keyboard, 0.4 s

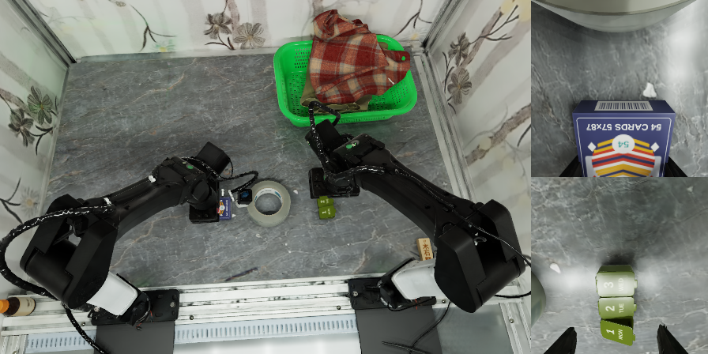R 151 783 267, -1 100 8, 100 0 6, 62. L -147 844 238, 8 100 1, 5 0 -100, 59. Camera 865, -1 93 36, 100 1 0

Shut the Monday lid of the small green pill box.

R> d7 f10 s30 x57 L> a1 s1 z22
